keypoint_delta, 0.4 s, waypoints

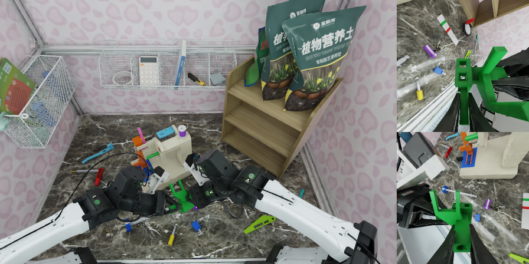R -27 661 296, -59 78 19, 71 40 58, 22. L -76 690 272, 81 58 10, 58 -79 -18, 12. Camera 879, -1 77 64, 100 1 0

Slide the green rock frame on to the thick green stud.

R500500499480489485518510516 L500500500493510502507492498
